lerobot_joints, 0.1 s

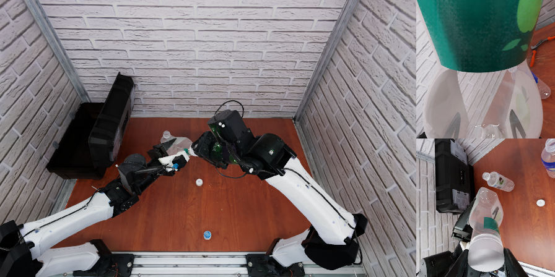R joints 51 80 106 -66 5 66, 243 -36 384, 53 55 -64, -8 -72 -68, 40. L joints -41 67 42 21 -6 50, 313 44 293, 80 -59 -8, -43 -48 -77, 59. Camera -131 -51 893, 63 -1 -78, 0 -100 2
{"right_j1.pos": 51.4, "right_j2.pos": 80.4, "right_j3.pos": 106.1, "right_j4.pos": -65.6, "right_j5.pos": 4.5, "right_j6.pos": 65.9, "right_grip.pos": 43, "left_j1.pos": -41.1, "left_j2.pos": 67.2, "left_j3.pos": 42.2, "left_j4.pos": 20.7, "left_j5.pos": -6.0, "left_j6.pos": 50.2, "left_grip.pos": 63}

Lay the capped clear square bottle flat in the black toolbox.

{"right_j1.pos": 50.6, "right_j2.pos": 80.9, "right_j3.pos": 104.8, "right_j4.pos": -64.6, "right_j5.pos": 2.3, "right_j6.pos": 97.2, "right_grip.pos": 29, "left_j1.pos": -41.0, "left_j2.pos": 67.0, "left_j3.pos": 42.0, "left_j4.pos": 20.4, "left_j5.pos": -4.6, "left_j6.pos": 50.1, "left_grip.pos": 50}
